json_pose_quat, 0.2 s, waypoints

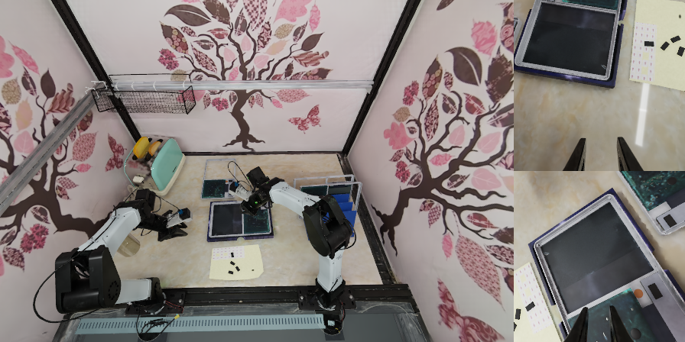R 321 -1 95, 6 56 -82, 88 -42 -22, 19. L 231 230 104, 12 -57 -82, -98 -21 1, 28. Camera -127 -62 892, 64 0 -77, -2 -100 -1
{"right": {"position": [0.321, -0.001, 0.095], "rotation": [0.239, -0.823, -0.484, -0.176], "gripper": 0.019}, "left": {"position": [0.231, 0.230, 0.104], "rotation": [0.194, 0.742, -0.598, 0.234], "gripper": 0.028}}

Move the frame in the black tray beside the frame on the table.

{"right": {"position": [0.376, 0.013, 0.091], "rotation": [0.227, -0.712, -0.636, -0.193], "gripper": 0.018}, "left": {"position": [0.222, 0.224, 0.111], "rotation": [0.208, 0.728, -0.607, 0.239]}}
